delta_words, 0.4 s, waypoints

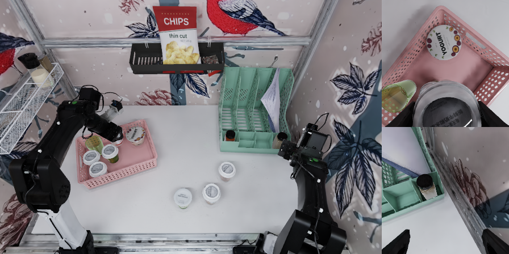R 410 689 457, 33 67 66, 89 0 -45, 85. L -325 687 546, 18 92 34, 86 2 -51, 72. Camera 875, 0 76 64, 100 1 0

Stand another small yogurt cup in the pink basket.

R right 0 tipaway 0 open 1 L left 35 down 7 away 64 ccw 5 tipright 1 close 4
